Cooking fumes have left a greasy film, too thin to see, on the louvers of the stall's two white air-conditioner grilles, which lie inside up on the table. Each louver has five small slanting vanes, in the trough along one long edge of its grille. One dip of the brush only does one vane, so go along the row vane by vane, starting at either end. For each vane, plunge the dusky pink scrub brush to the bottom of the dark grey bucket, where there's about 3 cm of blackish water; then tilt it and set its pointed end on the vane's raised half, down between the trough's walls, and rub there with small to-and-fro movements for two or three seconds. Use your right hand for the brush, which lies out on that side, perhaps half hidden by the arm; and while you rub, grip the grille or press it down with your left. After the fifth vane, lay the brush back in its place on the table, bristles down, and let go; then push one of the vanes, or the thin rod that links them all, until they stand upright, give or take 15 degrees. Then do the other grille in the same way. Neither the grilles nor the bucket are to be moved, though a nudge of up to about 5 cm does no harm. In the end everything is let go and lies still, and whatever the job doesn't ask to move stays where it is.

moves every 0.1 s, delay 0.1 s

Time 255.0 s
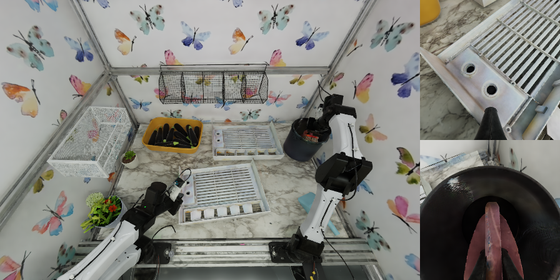C551 R633659391519590540594496465017 L468684315544569557579500438000

R500524515500497505490 L496506496497499502500
R500513515503497504490 L496506496497500502500
R500506516505497504490 L496506496497500502500
R500502515506497504490 L496506496497499502500
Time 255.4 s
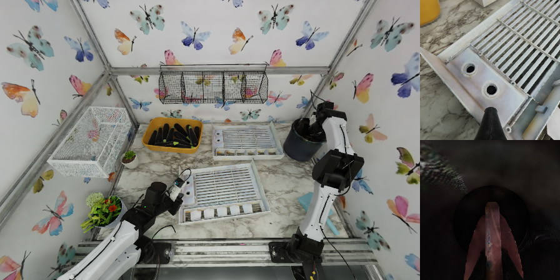C551 R633668392517593533594495465017 L468684315544569557579500438000

R500506515505497504490 L497506496497499502500
R500508515504497504490 L496506496497499502500
R500508514504497504490 L496506496497500502500
R499508512504497504490 L496506496497500502500
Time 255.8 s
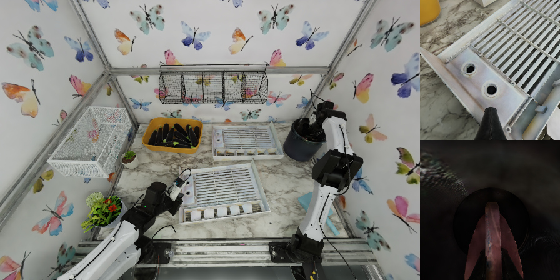C551 R634668393517592534594495465017 L468684315544569557579500438000

R498508510503497505490 L496506496497500502500
R497502509504497504490 L496506496497499502500
R497496508505497504490 L497506496497499502500
R497496508505497504490 L496506496497499502500
R497496508505497504490 L496506496497500502500
R497496508505497504490 L496506496497500502500
R497496508505497504490 L497506496497500502500
R497496508505497504490 L496506496497499502500
R498496507505498503490 L496506496497499502500
R498497507504498503490 L496506496497499502500
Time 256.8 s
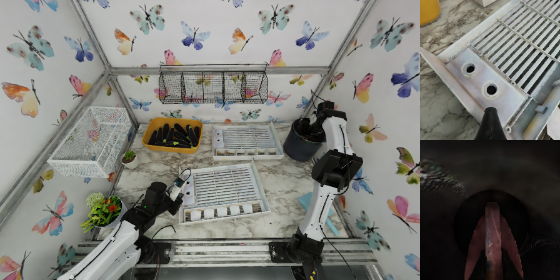C551 R634668394516592536594497466017 L468684315544569557579500438000

R498497506503498502490 L496506496497499502500
R498497504 L496506496497500502500
R500497503 L496506496497500502500
R501497503 L497506496497499502500
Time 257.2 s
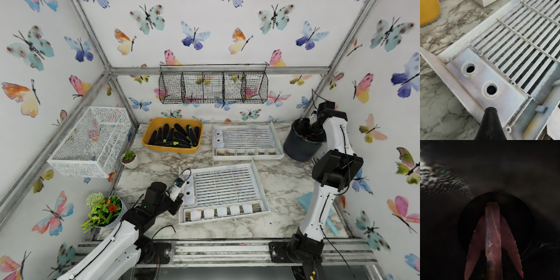C551 R633668395512592538595500468017 L468684315544569557579500438000

R502497502 L497506496497500502500
R501499501 L496506496497499502500
L496506496497500502500
R501502499 L496506496497499502500
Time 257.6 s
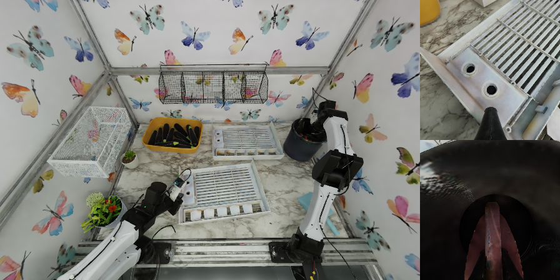C551 R633667395513591539595500468017 L468684315544569557579500438000

R501502500 L496506496497499502500
L496506496497499502500
L497506496497500502500
L496506496497500502500
R500499499 L496506496497499502500
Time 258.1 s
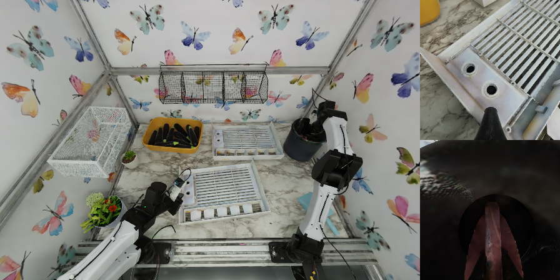C551 R633668396513591539595500468017 L468684315544569557579500438000

R500499498 L497506496497499502500
L496506496497499502500
R499491497502501499490 L496506496497500502500
R499483496503500499490 L496506496497500502500
R497464492506500498490 L497506496497500502500
R496443489510500496490 L497506496497499502500
R495421485514500495490 L496506496497499502500
R495430487513500495490 L496506496497499502500
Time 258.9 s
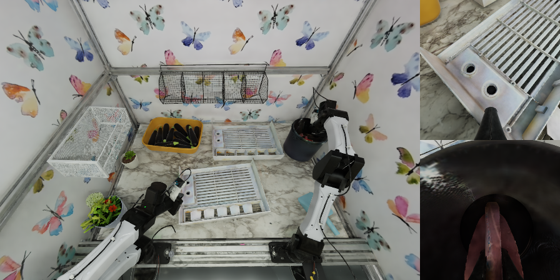C551 R633660394514590542595500468017 L468684315544569557579500438000

R495427486514500495490 L496506496497500502500
R493430483514500495490 L496506496497500502500
R491428480516500494490 L496506496497500502500
R484431475515500494490 L496506496497499502500
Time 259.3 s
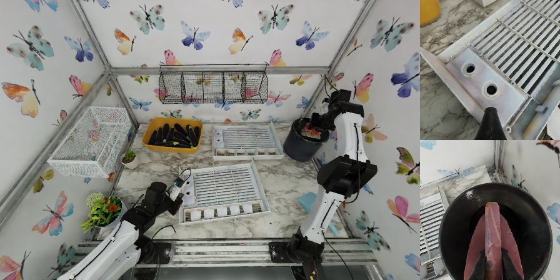C551 R632641390518583553595500468017 L468684315544569557579500438000

R479433473516499494490 L496506496497499502500
R475445474514499495490 L497506496497499502500
R469459477512498496490 L496506496497500502500
R465473478508498498490 L496506496497500502500
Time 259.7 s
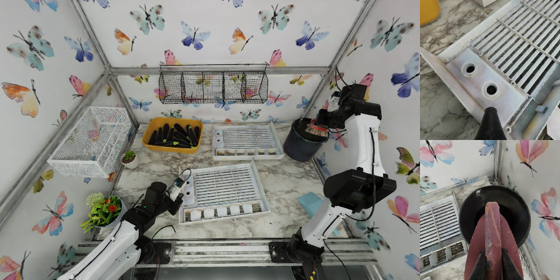C551 R625626380520577561595499469017 L468684315544569557579500438000

R463481478507498499490 L496506496497500502500
R465483477506499499490 L497506496497499502500
R465484475506499499490 L496506496497499502500
R466483475507500499490 L496506496497499502500
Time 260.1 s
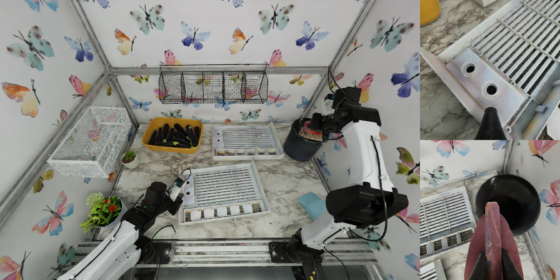C551 R613624371518577561597499474017 L468684315544569557579500438000

R466486474506500499490 L496506496497500502500
R466490474505500500490 L496506496497500502500
R467493474505500500490 L496506496497499502500
R467497473504500501490 L497506496497499502500
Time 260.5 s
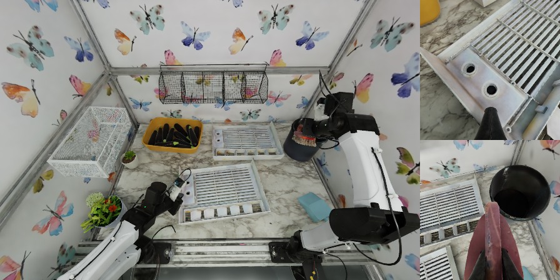C551 R602623363516576563597499478017 L468684315544569557579500438000

R468500473503500501490 L497506496497499502500
R468502473502499501490 L496506496497500502500
R469505473502499501490 L496506496497500502500
R469508472501499501490 L496506496497500502500
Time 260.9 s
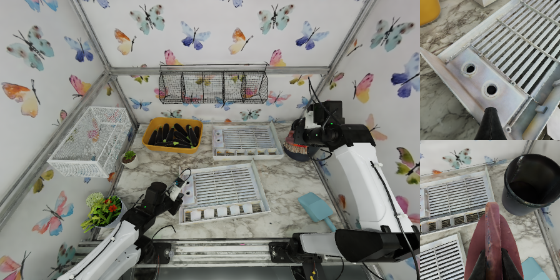C551 R589625353511577563599499484017 L468684315544569557579500438000

R470509471501500501490 L497506496497499502500
R470508472501500500490 L497506496497500502500
R471509472501500500490 L496506496497499502500
R472510472500501501490 L496506496497500502500
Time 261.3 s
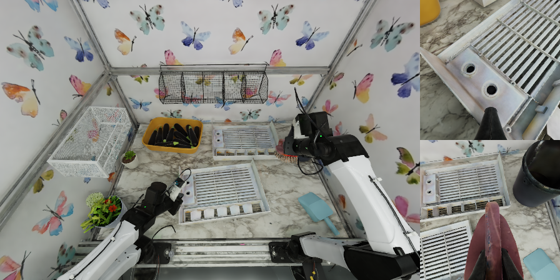C551 R577628344506578562600499490017 L468684315544569557579500438000

R473511472500501501490 L496506496497499502500
R473511472500501501490 L497506496497499502500
R473512472500501500490 L496506496497499502500
R474512472500502500490 L496506496497500502500
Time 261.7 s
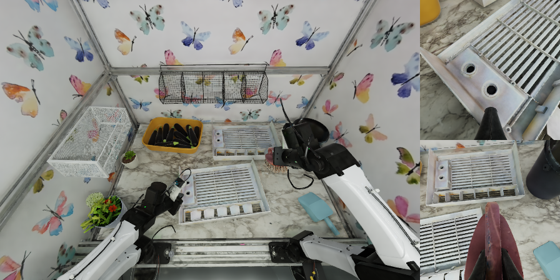C551 R565632335501580560600500497017 L468684315544569557579500438000

R476513473500502500490 L496506496497500502500
R477513473500503500490 L496506496497500502500
R478513473500503500490 L497506496497499502500
R477513473500503500490 L496506496497499502500
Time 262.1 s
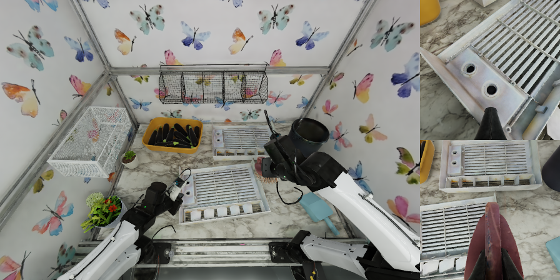C551 R554635325497582558600501503017 L468684315544569557579500438000

R478514474500503499490 L496506496497499502500
R478515475500503499490 L496506496497500502500
R478517476500503498490 L496506496497500502500
R477518476500503497490 L497506496497500502500
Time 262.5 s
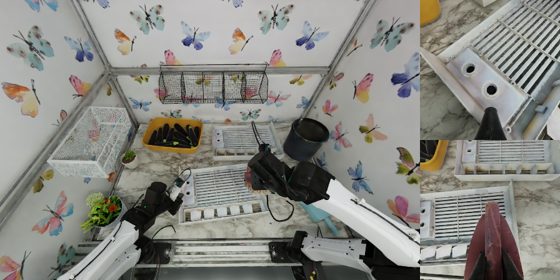C551 R543638316492583556600504509017 L468684315544569557579500438000

R477518476500503497490 L497506496497499502500
R477518477500503497490 L496506496497499502500
R478516478501503498490 L496506496497499502500
R478515478501502498490 L496506496497500502500
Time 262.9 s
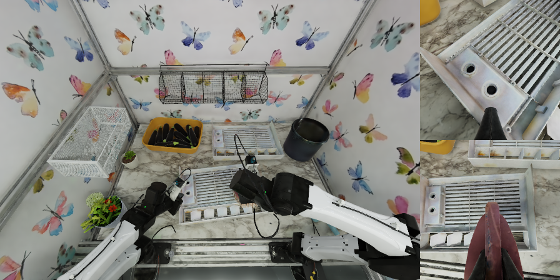C551 R533643307490585552599504513017 L468684315544569557579500438000

R477513478502502498490 L496506496497500502500
R476512479502501499490 L497506496497500502500
R475510481502501499490 L497506496497499502500
R484504489503503500490 L496506496497499502500
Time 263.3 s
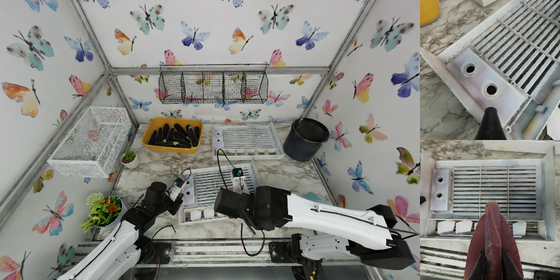C551 R522649297489587548598503517017 L468684315544569557579500438000

R486504492504503501490 L496506496497499502500
R489505493504502500490 L496506496497500502500
R489507492504501500490 L496506496497500502500
R491507495504501499490 L497506496497500502500
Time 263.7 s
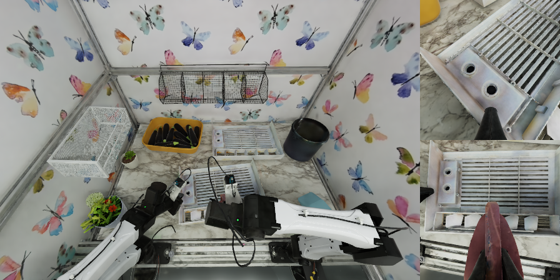C551 R516652292488587547598504518017 L468684315544569557579500438000

R495507499504502500490 L497506496497499502500
R499507501504502499490 L496506496497499502500
R501509502504502499490 L496506496497499502500
R503512501504502497490 L496506496497500502500
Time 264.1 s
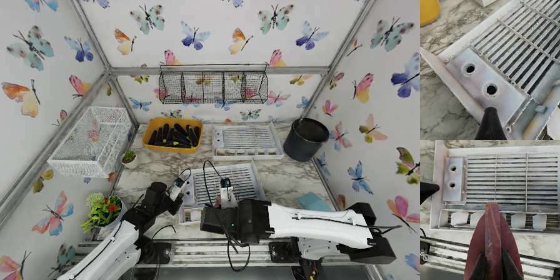C551 R513653291485587547598507519017 L468684315544569557579500438000

R505515501504502496490 L496506496497500502500
R506515501504502496490 L497506496497500502500
R506514502504502496490 L497506496497499502500
R506511503504502496490 L496506496497499502500
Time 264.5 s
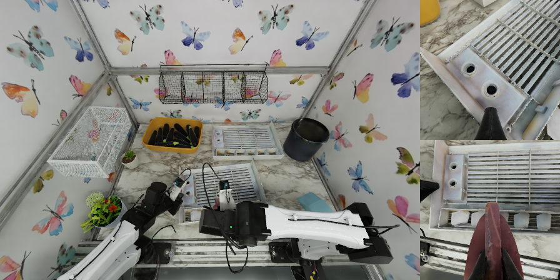C551 R512656290485587547598507518017 L468684315544569557579500438000

R506508503504502496490 L496506496497499502500
R507506503504502496490 L496506496497500502500
R509506503504501496490 L496506496497500502500
R509506503504501496490 L496506496497500502500
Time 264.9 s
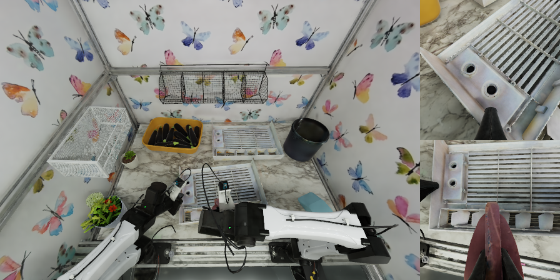C551 R512657290485587547598507518017 L468684315544569557579500438000

R509506503504501496490 L497506496497499502500
R508503503504501497490 L497506496497499502500
R506500503504501498490 L496506496497499502500
R504499503503501499490 L496506496497500502500
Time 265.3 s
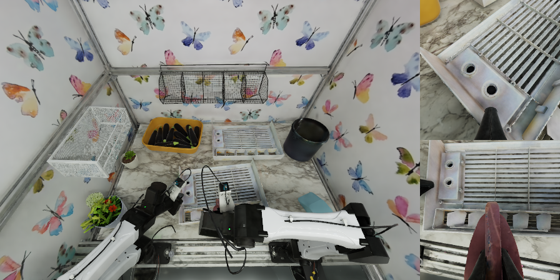C551 R513658291487586549598504518017 L468684315544569557579500438000

R503499502 L496506496497500502500
R503499501 L497506496497500502500
R503499500 L496506496497499502500
R502499499 L496506496497499502500
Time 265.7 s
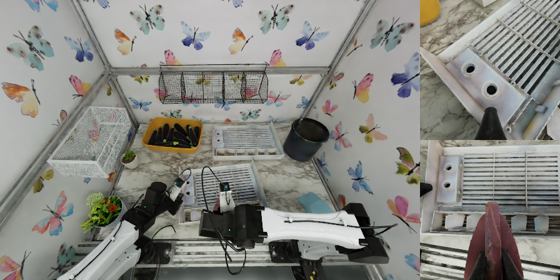C551 R514658291488585551598503517017 L468684315544569557579500438000

L496506496497499502500
L496506496497500502500
L496506496497500502500
L496506496497499502500
R500503500 L497506496497499502500
R500506500 L496506496497499502500
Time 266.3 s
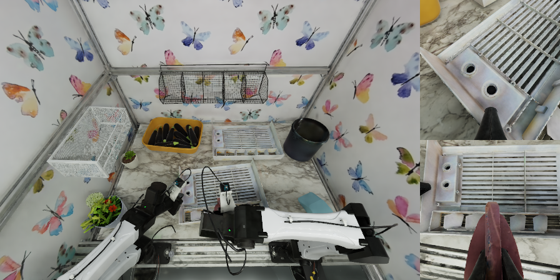C551 R514658291489585551598503517017 L468684315544569557579500438000

R499509500499500500490 L496506496497500502500
R496509500 L496506496497500502500
R495507500 L496506496497500502500
R495507500 L497506496497499502500
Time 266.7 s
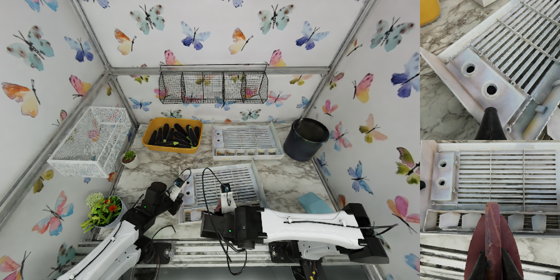C551 R515661291490586551598501517017 L468684315544569557579500438000

R495506500 L497506496497499502500
R495504500 L496506496497499502500
R494504507 L496506496497500502500
R493505513 L496506496497500502500
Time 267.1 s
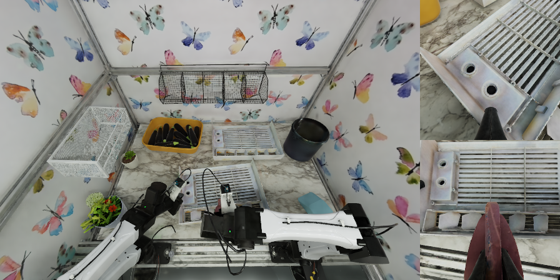C551 R515662291489586551598502517017 L468684315544569557579500438000

R493504504 L496506496497500502500
R494503493 L497506496497499502500
R494503483 L497506496497499502500
R495503478 L496506496497499502500
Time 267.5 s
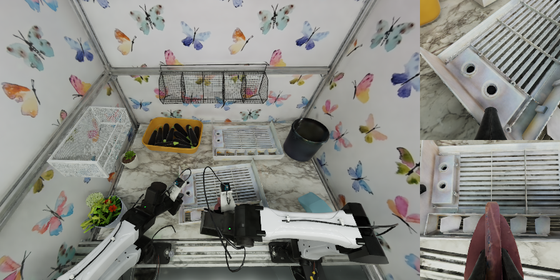C551 R514661291488585551598503518017 L468684315544569557579500438000

R496504492 L496506496497500502500
R497504505497501500490 L496506496497500502500
R497505516497501500490 L497506496497500502500
R496506520497500500490 L496506496497499502500
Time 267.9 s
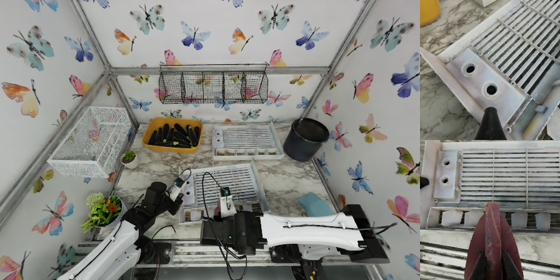C551 R514661290489585552599503517017 L468684315544569557579500438000

R494505506497499500490 L496506496497499502500
R493505491497497500490 L496506496497499502500
R493504479497497500490 L496506496497500502500
R494503475497498500490 L496506496497500502500
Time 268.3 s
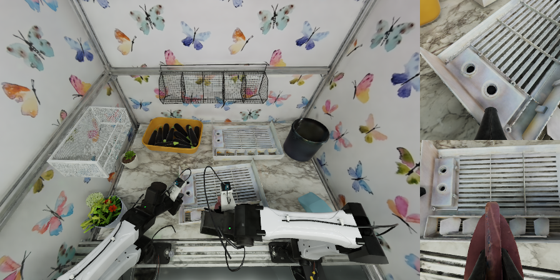C551 R514661291488585552598504517017 L468684315544569557579500438000

R496504490497500499490 L497506496497499502500
R498505505496501499490 L496506496497499502500
R497506515496501500490 L496506496497499502500
R497506520496500499490 L496506496497500502500
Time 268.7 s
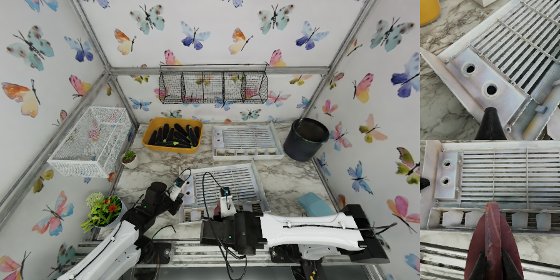C551 R514661290489585552599503516017 L468684315544569557579500438000

R495505506497498500490 L496506496497500502500
R493504490497497500490 L497506496497500502500
R492504479497496500490 L497506496497499502500
R493503475497497500490 L496506496497499502500
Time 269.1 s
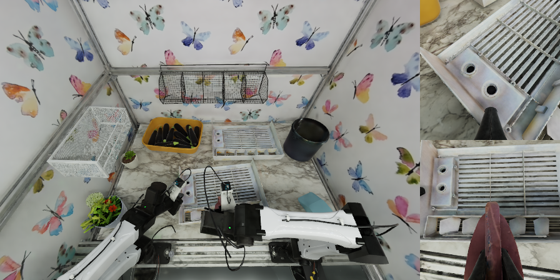C551 R514661291488585552598503517017 L468684315544569557579500438000

R496504490 L496506496497499502500
R497505504497501500490 L496506496497500502500
R497505514497501500490 L496506496497500502500
R497506520497500500490 L496506496497500502500
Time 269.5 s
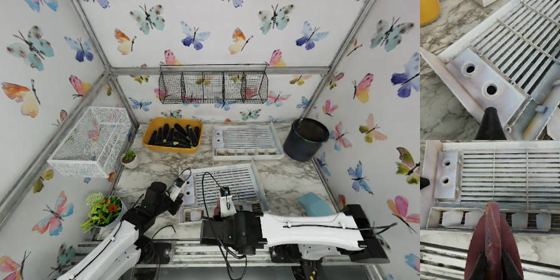C551 R514661290488585552598503517017 L468684315544569557579500438000

R496505507497499500490 L496506496497499502500
R494505491497497499490 L496506496497499502500
R494494487497497499490 L496506496497499502500
R495484490497498499490 L496506496497499502500
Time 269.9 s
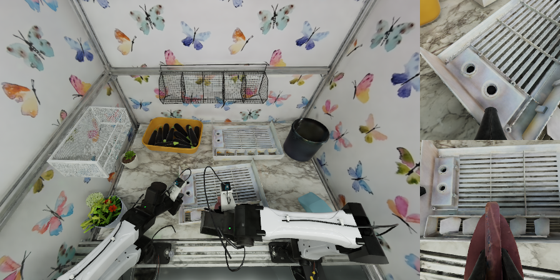C551 R514661292488585552598503517017 L468684315544569557579500438000

R501467500 L496506496497500502500
R506456505498501500490 L496506496497500502500
R517462513498503499490 L497506496497499502500
R528471520499504498490 L497506496497499502500
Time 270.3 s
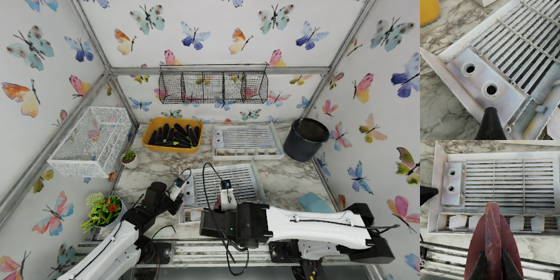C551 R514650292487584552599506516017 L468684315544569557579500438000

R535479524500504497490 L496506496497499502500
R537482524500502496490 L496506496497500502500
R535485524501501497490 L496506496497500502500
R534489525501501497490 L496506496497500502500
